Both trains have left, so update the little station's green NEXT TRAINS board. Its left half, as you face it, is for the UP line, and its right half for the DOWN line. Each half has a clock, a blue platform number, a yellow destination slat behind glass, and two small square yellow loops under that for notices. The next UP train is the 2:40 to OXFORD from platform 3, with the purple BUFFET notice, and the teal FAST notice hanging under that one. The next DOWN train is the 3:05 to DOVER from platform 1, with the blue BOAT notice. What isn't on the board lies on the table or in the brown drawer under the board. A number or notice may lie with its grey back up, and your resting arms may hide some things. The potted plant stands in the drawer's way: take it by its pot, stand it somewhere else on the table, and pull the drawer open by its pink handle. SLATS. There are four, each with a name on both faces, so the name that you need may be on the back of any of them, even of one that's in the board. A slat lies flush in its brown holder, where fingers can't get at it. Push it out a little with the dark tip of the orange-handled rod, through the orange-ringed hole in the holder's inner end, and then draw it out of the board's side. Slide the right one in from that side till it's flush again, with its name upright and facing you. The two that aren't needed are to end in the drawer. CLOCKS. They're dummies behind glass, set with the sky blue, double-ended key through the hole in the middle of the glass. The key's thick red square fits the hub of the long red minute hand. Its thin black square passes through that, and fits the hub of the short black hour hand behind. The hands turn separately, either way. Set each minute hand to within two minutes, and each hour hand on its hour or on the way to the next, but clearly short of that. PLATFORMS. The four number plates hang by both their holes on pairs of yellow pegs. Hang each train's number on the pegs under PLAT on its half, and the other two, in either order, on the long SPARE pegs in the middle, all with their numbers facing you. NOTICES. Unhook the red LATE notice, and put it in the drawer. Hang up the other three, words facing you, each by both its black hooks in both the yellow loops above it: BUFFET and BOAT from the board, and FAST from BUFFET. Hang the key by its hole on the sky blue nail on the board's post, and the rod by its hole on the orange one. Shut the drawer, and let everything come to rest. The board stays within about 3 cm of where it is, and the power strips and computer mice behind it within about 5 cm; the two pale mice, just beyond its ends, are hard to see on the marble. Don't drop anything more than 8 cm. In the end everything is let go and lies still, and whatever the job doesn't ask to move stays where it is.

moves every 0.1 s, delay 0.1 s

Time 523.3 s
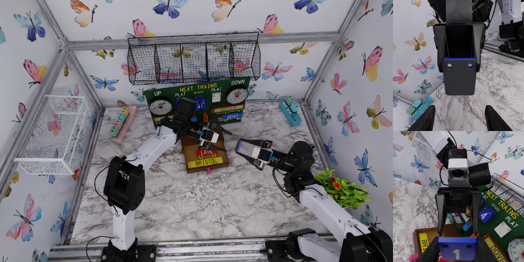C556 R533663347408500540534447578043 L527669356594519472467553422058

L497495498
L497494499
L497494499
L497495500
L498497500
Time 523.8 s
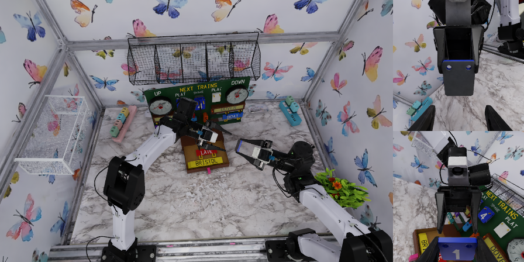C556 R533663347408499540534447577043 L526668356594518471466554423058

hold
hold
hold
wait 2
L500499499495494504500
L500499497491489508500
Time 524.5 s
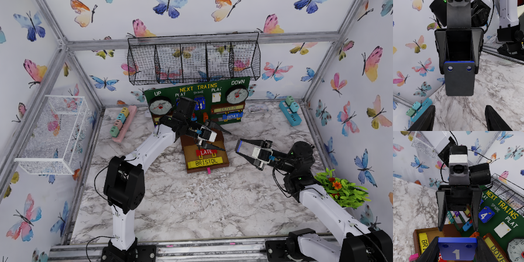C556 R533663347408500540534447578043 L526668356594517470466553422058

L498500496487484511500
L498493496488481512500
L497488498489479512495
L498489499489478512495
L498496499488477512494
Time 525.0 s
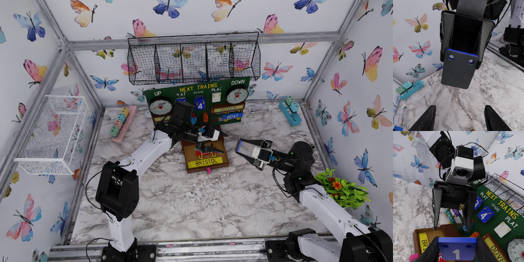C556 R533663347408500540534447578043 L524671355595525483475533409055

L497500500488476512500
L496502501488475512500
L496501502489474512500
L495501502490474511500
L494502502490473511500
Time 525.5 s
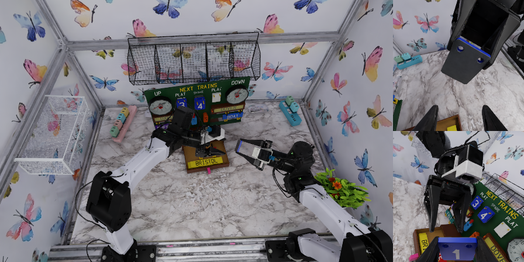C556 R533663347408500540534447578043 L524673354592539500495513401051

L492505502490472510495
L492506502490472510495
L491508502490471510495
L490507502491471510500
R498501508496506502490 L489509502491470509500
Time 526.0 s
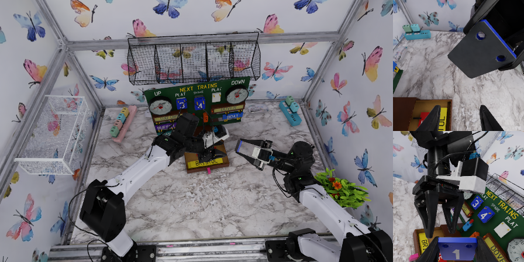C556 R533663347408500540534447578043 L523678354583552518521500402045

R496503516492512504490 L487509502492469509500
R494504524488517506490 L487510502493469508500
R495505531486520507490 L486511503494468508500
R497506538485522508490 L486511503495468507494
R498504542485524509490 L485512504495467507494
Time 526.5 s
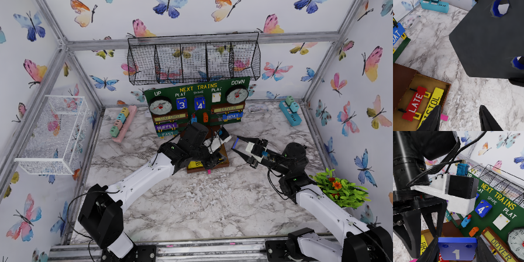C556 R530665351415501552546456577043 L521685352568566533550492414043

R497498545487525509490 L484512504496467506495
R497492546489525509490 L484514504497467506500
R498492548490525510490 L483518504498466506500
R499496549489526510490 L484521504498466506500
R498499550488526510490 L483526504498466506500
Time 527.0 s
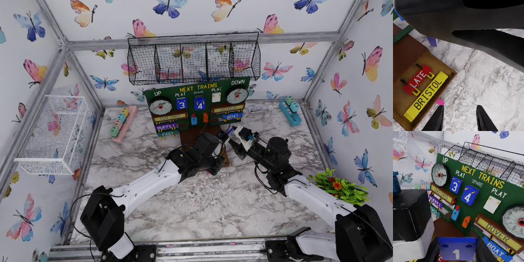C556 R526668366431507572569473568043 L519690351549573547576491435037

R497496551489526510490 L483532503498466507500
R496490552492525511490 L485537498498468507500
R496488552493525511490 L486539495498469507500
R500496537494519508490 L484524501501474505500
R498503536492518507490 L484521502503475504500
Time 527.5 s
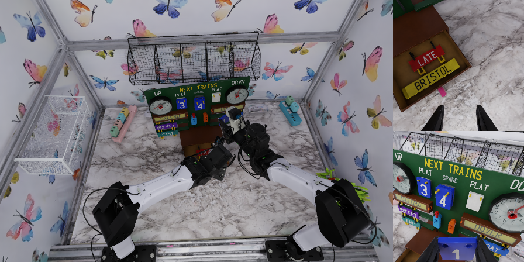C556 R523668384454512588587488547043 L517702350526579555593494464037

R498505539492518506490 L484520503504474503500
R496504537493516506490 L486517504505477503500
R495505537493516505490 L486519503505477503500
R496507533493515505490 L487516503506478502500
R495506534494514505490 L488513504507479502500
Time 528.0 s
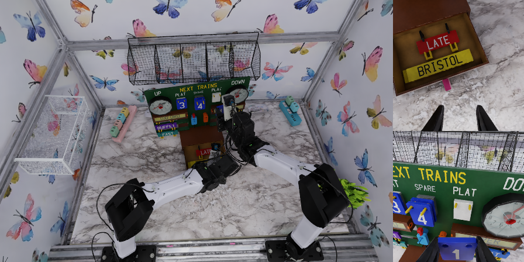C556 R521668398471517594595496530043 L514711348509581558599498487037

R496507527495512504490 L490509504507482502500
R499508517496508502490 L491508504507483502500
R499507509497505501490 L492505505508485501500
R498505504498502501490 L492505504508486501500
R497503504 L492504504508488501500
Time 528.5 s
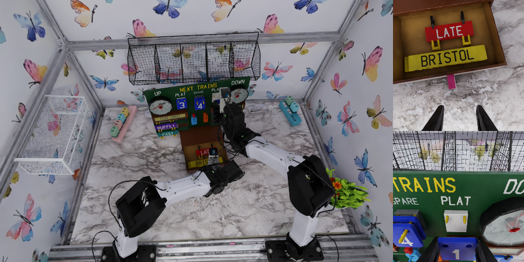C556 R520670405482520596598500519043 L512718348498581559600499504037

R495502504 L492503504507489502500
R495501504 L492503504507490502500
R496501504 L492503504507490502500
R497502502 L492502503507491502500
R499501501 L493499503507492502500
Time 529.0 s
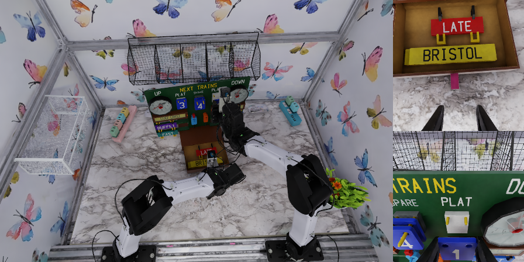C556 R520670406482521596598501518043 L512723347493580559599499513037

L494496504507494502500
L494494504507496503500
L495494504507496503500
L495494504507497503500
L495494504506497503500
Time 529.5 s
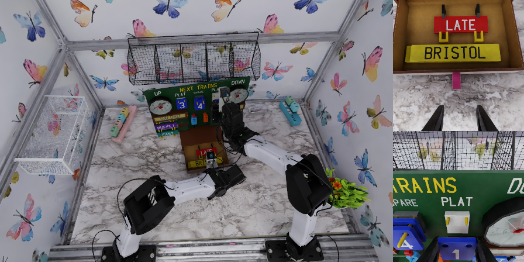C556 R519670406482521596598501518043 L511723347491580560599499517037

L494495504505498503500
L495496503504498502500
L496497502503499501500
L498499501
hold
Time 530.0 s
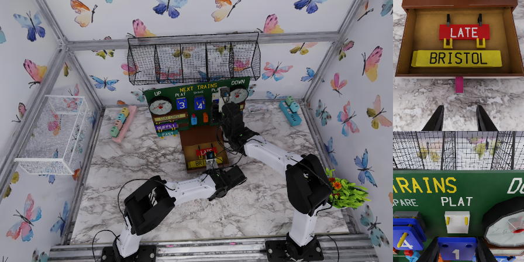C556 R519670406482521596598501518043 L510722348488576564598500519037

hold
hold
hold
R499500504
R499500507
R500500509
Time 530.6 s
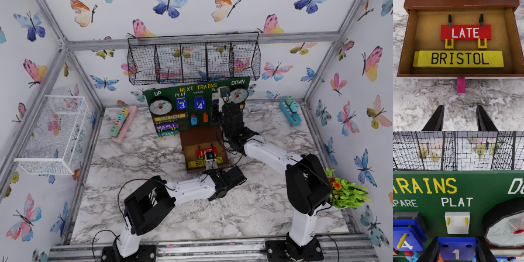C556 R519670407482521596598502518043 L510722348487576564598501519037

R501501509
R501501508
R501501506
R502502505
R503502504
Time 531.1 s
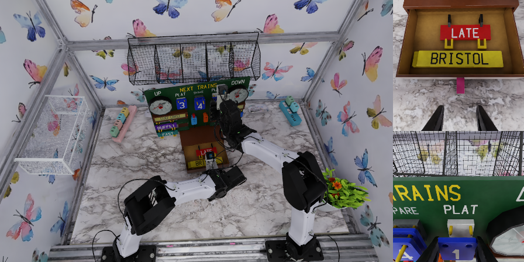C556 R518670409482520596598502518043 L510722348487576564598500519037

R503502504
R503501504
R503501504
R503501504
R503502503
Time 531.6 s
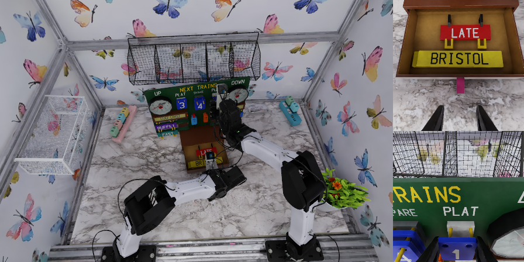C556 R517670410482520596598502518043 L510722348487576564598500519037

R504502503
R504502502
R504502502
R503502502
hold
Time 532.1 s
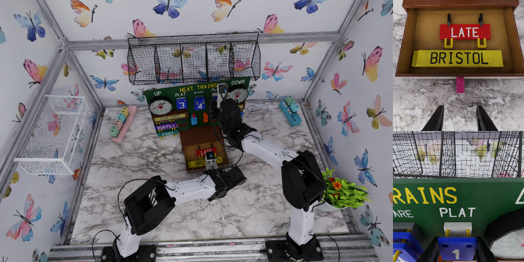C556 R518670411483520596598502518043 L510722348488576564598500519037

hold
hold
hold
hold
hold
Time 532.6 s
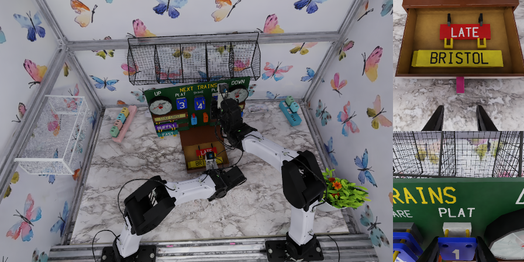C556 R518670411482521596598502518043 L510722348488576564598500519037

R499500502
R499501504
R499500506
R499499507
R499499507
R499500507
R499500504
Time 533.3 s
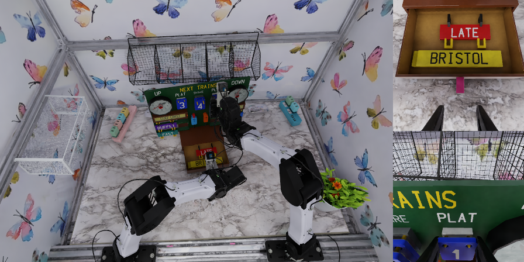C556 R518670413482521596598502518043 L510722348488576564598500519037

R500500502
hold
hold
R500500501500500500514
R500500501500500500512
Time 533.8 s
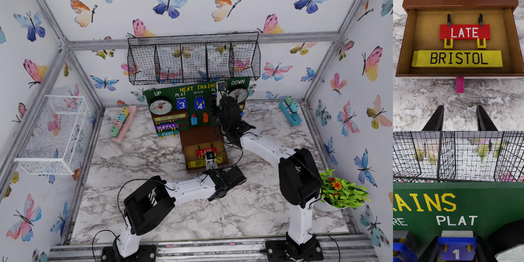C556 R518670414482521596598502518044 L510722348488576564598500519037

R500500500500500499509
hold
hold
hold
R501497492
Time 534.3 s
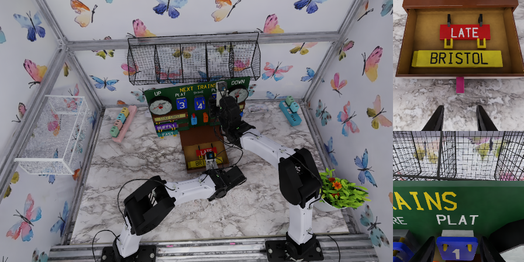C556 R518671414482521596598501518055 L510722348488576564598500519037

R501495483
R501496483
R503491479
R503482478502501502500
R504479476503501503500
R504479478503501503500
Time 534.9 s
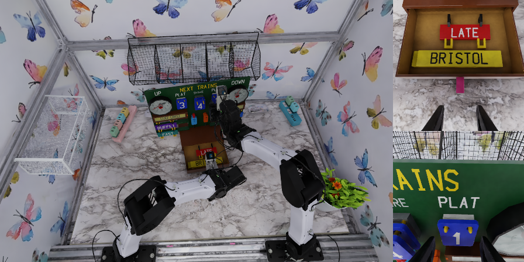C556 R518673410481524595598500519055 L510722348488576564598500519037

R505484481502502502500
R505487483502502502500
R504488483502502502500
R504488482502502502500
R504486484502502503500
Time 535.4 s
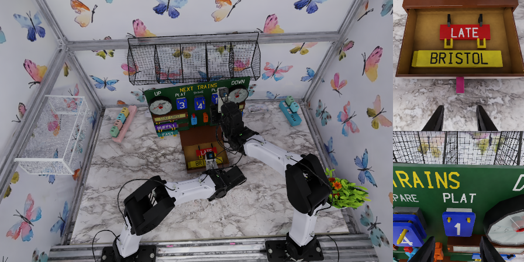C556 R519672406481524595598499519055 L510722348488576564598500519037

R504485487502501503500
R504486490502502503500
R504489491502502503500
R504491491502502502500
R503491491502501502500
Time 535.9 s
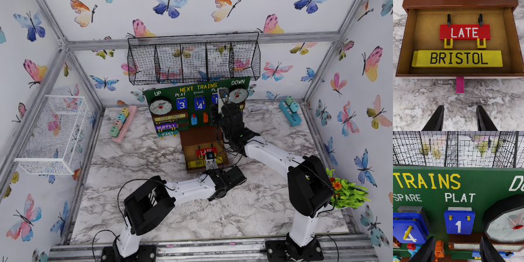C556 R519670404482523596598499519055 L510722348488576564598500519037

R502490493502501502500
R501490496502501502500
R501494498
hold
hold
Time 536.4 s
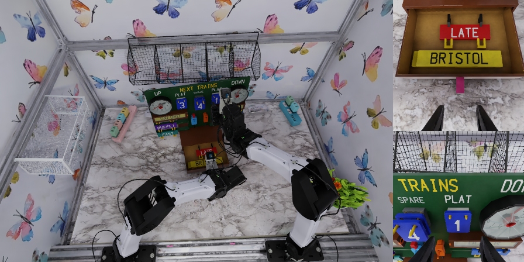C556 R520668402482522596598501518055 L510722348488576564598500519037

hold
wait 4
R513505496499498499500 L498504505
R527509492497497498500 L497508510
R538511489496496497500 L497512514
R530503495498497498500 L499511512
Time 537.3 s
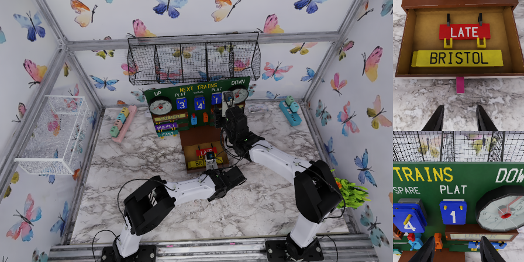C556 R525671400482524595598500518055 L510723348488576564598500518037

R527504494498495498500 L498513513
R526509491497493497500 L498517512
R531516487496491496500 L498521512
R538513488496492497500 L498522512
R537511488497492498500 L498524510498499502500
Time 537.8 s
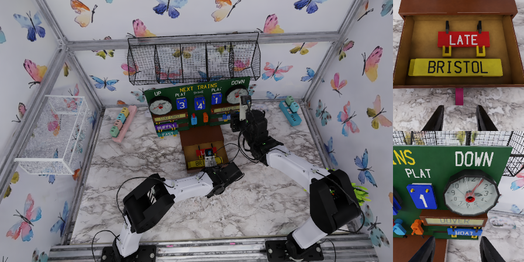C556 R541674396481528594598499520055 L509723352490575565598498518037

R533511487497491498500 L498523508498499502500
R531513487497490498500 L498521508
R531514487497489499500 L499520509
R528513487497489499500 L499519509
R517509490498490499500 L499518508
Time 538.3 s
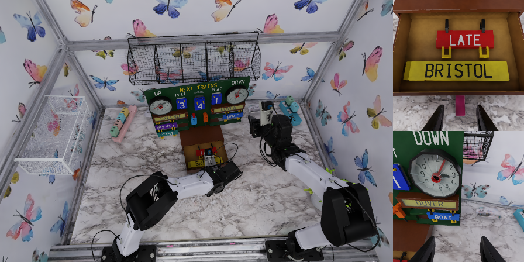C556 R559679392478532592597500523055 L509726354489576565598499518037

R511507491499491499500 L499517506
R509507492498491500500 L500515505
R511508492498492500500 L500514504
R512507494498494500500 L499515504
R508507494498494499500 L499515504
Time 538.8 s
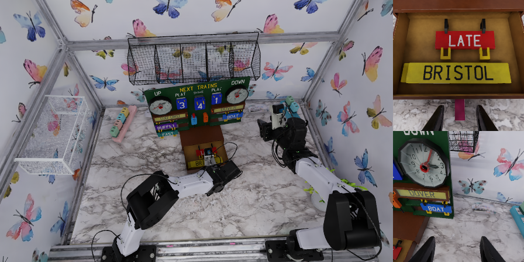C556 R567680390473533591596501528055 L509727355489576565598499518037

R504507494498494499500 L499512503
R504507494498494500500 L501505502
R505508494498495500500 L502499502
R505508495498495500500 L502498502
R505507495498496499500 L502498501
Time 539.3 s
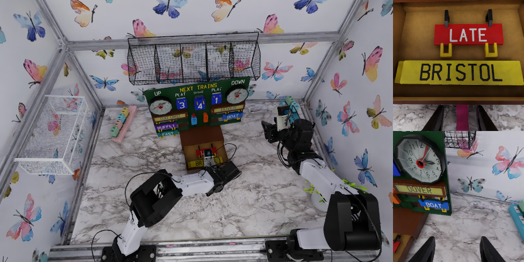C556 R571682388471533590595501530055 L508731356487576563598501519037

R502505496499496499500 L502498501
R500504497499496499500 L501498501
R499504498498496500500
R499503498499497500500
R499504499499497500500
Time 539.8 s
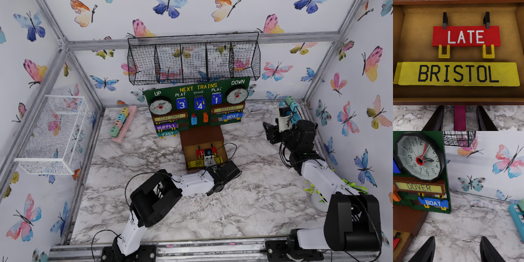C556 R572682388470533589595501532055 L509731356488576564598500519037

R499504499
R499504499
R499504499
R499504499
R500504500
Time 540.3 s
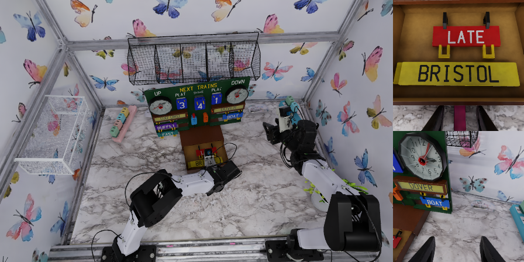C556 R571682387467533589594501534055 L509731356488576564598500519037

R501504500
R501504500
R500504500
R500503500
R500503500
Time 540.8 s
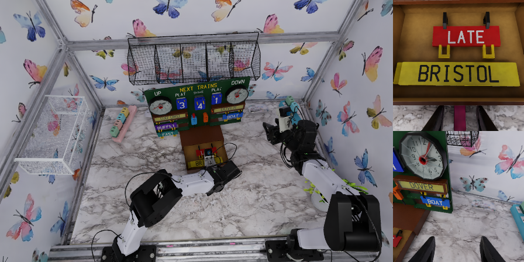C556 R572682387467533588594501534055 L509731356488576564598500519037

R500503500
R500502500
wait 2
L500500500500500500469
L499500500500500500469
L500500500500500500486
L500500500500500500495
L500500500500500500495
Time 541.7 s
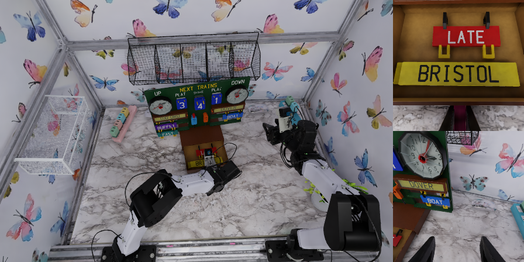C556 R572683387467534588594501534055 L509731356488576564598500519012

L500500500500500500495
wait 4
L501500494
L503500489
L503500485
L501500483
L499500482500501500490
L497501482500502500490
L495501482500503500490
L493501484499504500490
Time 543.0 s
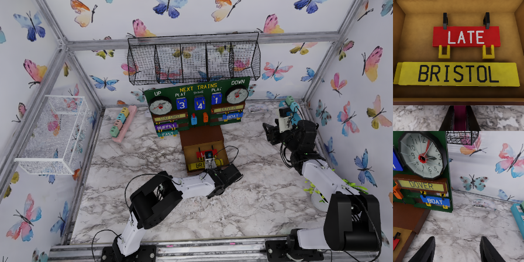C556 R572683387467534588594501534055 L509731353488576564598499518012

L491501485499504501490
L491501485498505502490
L490501484498505502490
L489501483498505502490
L489501482497505502490
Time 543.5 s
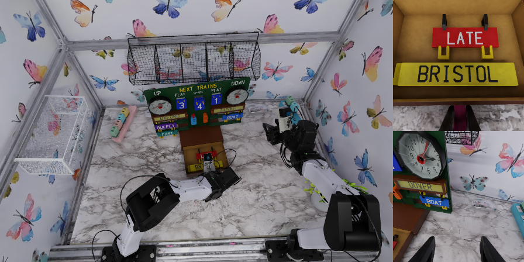C556 R572683387467534588594501534055 L508731351491574566599498516012

L490500481497505502490
L491500480497506502490
L491500478496506502490
L492501479496505502490
L495500480496505502490
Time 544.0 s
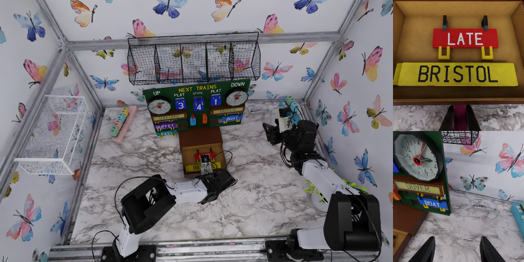C556 R572683387467534588594501534055 L506730350493573567599497513012

L496500481495504502490
L497500481495504502490
L497500481495504502490
L497500481495504502490
L497500481495504502490
L497500481495504502490
L497500481495504502490
L497500481495504502490
L497500481495504502490
L497500481495504502490
L497500481495504502490
L497501480495504502490
L498501479495504502490
L498501477495504502490
L498502476495504502490
L498502475495504502490
L498502474495504502490
L498502472495504502490
L499502471495504502490
L499502471495504502490
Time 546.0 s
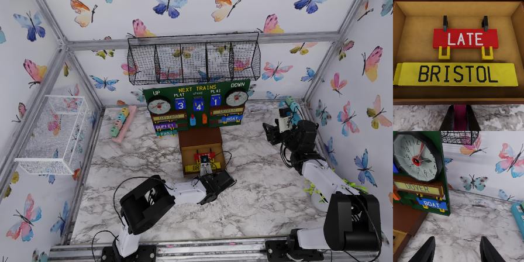C556 R572683387467534588594501534055 L505730350493573568599498513012

L500502472495504502490
L500502472494504502490
L500502472494504502490
L500503472494504502490
L500502472494504502490
L500502472494504502490
L500502472494504502490
L500502472494504502490
L500502472494504502490
L500502472494504502490
L500502472494504502490
L500502472494504502490
L500500500500500500490
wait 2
L501500497
L499500496
L495500496498501501490
L493500496497502501490
L491500494497502501490
L490500492496503502490
L488500490495504502490
L487500489495504502490
L486500489494504502490
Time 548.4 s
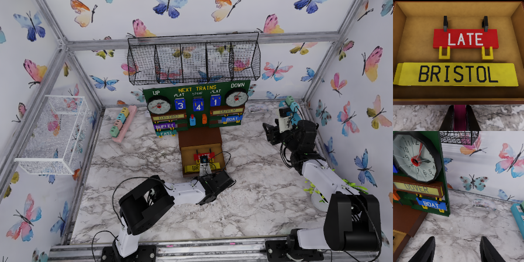C556 R572683387467534588594501534055 L504730350494573568599498512012

L488499490495503502490
L490499490495502502490
L491499491495502502490
L491499491495502501490
L491499491495502501490
L491499491495502502490
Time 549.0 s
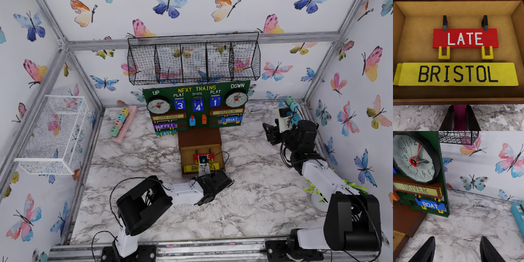C556 R572683387467534588594501534055 L503730349494574567600498510012

L492499492496501502490
L495499493497501501490
L497499493
L497499494
L498499495
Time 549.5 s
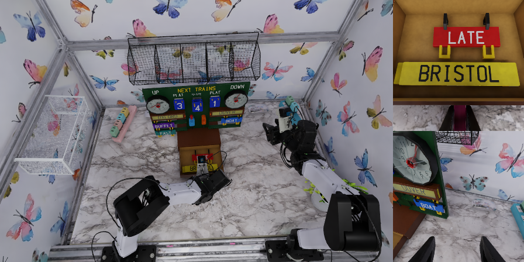C556 R572683387467534588594501534055 L501730348495575566600500509012

L498499496
L497499497
L497499497
L498499497
L498499497
L498499497
L498499497
L498499497
L498499497
L498499497
L499499504
L500500511
L501500523
L501499534
L501500544
L502500550503501500490
L502500552504501500490
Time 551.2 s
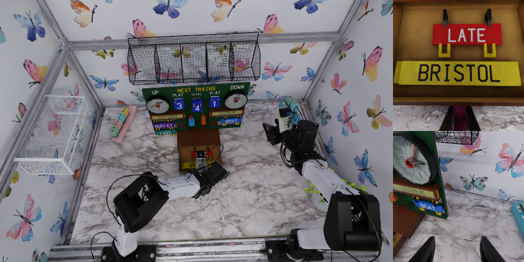C556 R572683387467534588594501534055 L500731354495579562600500508012

L502500553504501500490
L502500552505501500490
L502500548505501500490
L503500541505501500490
L503500537505501500490
